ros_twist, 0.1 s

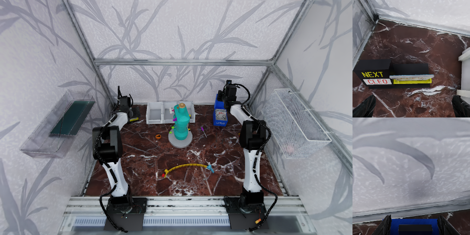R 684 -298 186, 91 -11 -39, -12 -99 0, 54. L 539 375 126, 67 19 -72, 27 -96 -1, 88. Camera -120 57 887, 63 -1 -77, 0 -100 1

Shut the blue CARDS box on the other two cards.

right_twist: {linear: {x: 0.000, y: 0.000, z: 0.000}, angular: {x: 0.00, y: 0.00, z: 0.00}}
right_gripper: {position: 0.049}
left_twist: {linear: {x: 0.000, y: 0.000, z: 0.000}, angular: {x: 0.00, y: 0.00, z: 0.00}}
left_gripper: {position: 0.088}
